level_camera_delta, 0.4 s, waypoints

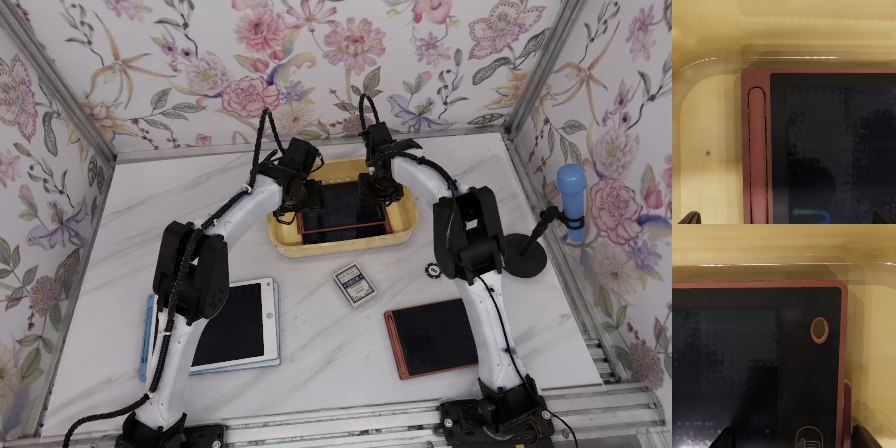R 79 821 618, -12 95 29, 99 9 12, 50. L -102 795 587, 6 89 46, 99 -12 12, 77. Camera 847, -2 84 55, 100 2 0

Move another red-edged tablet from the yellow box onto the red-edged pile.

R486500499501500500501 L499522502500500500501
